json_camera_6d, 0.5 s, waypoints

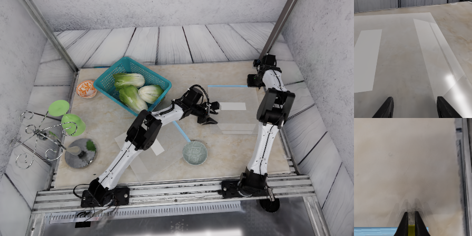R 435 -200 1109, 2 2 100, 100 2 -2, 10. L 203 -1 1010, 88 31 35, -14 88 -45, 51. Camera 912, 0 -46 -89
{"right": {"position": [0.435, -0.200, 1.109], "rotation": [0.017, -1.000, 0.022, 1.000, 0.016, -0.022], "gripper": 0.010}, "left": {"position": [0.203, -0.001, 1.010], "rotation": [0.453, -0.345, -0.822, -0.136, 0.884, -0.447], "gripper": 0.051}}

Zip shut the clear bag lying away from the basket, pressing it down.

{"right": {"position": [0.416, -0.202, 1.108], "rotation": [0.020, -1.000, 0.008, 1.000, 0.020, -0.020], "gripper": 0.000}, "left": {"position": [0.196, 0.018, 1.032], "rotation": [0.498, -0.383, -0.778, -0.127, 0.855, -0.502], "gripper": 0.050}}
